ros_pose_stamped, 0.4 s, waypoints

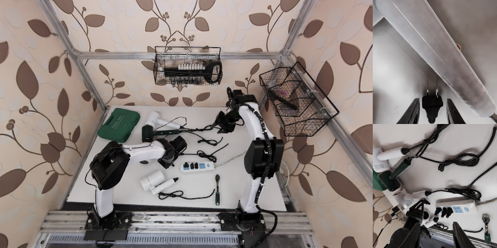R 394 -202 202, 10 49 -86, -42 -77 -48, 40. L 299 52 30, 29 9 -95, 75 -64 16, 34. Camera -121 -58 878, 63 1 -78, 1 -100 -1
right_pose: {position: {x: 0.3940, y: -0.2023, z: 0.2023}, orientation: {x: -0.940, y: 0.222, z: 0.008, w: 0.260}}
right_gripper: {position: 0.0399}
left_pose: {position: {x: 0.2994, y: 0.0521, z: 0.0304}, orientation: {x: 0.894, y: 0.421, z: 0.152, w: 0.019}}
left_gripper: {position: 0.0337}

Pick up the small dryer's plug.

right_pose: {position: {x: 0.3940, y: -0.2023, z: 0.2024}, orientation: {x: -0.940, y: 0.222, z: 0.008, w: 0.260}}
right_gripper: {position: 0.0403}
left_pose: {position: {x: 0.2994, y: 0.0503, z: 0.0170}, orientation: {x: 0.898, y: 0.414, z: 0.147, w: 0.012}}
left_gripper: {position: 0.0336}
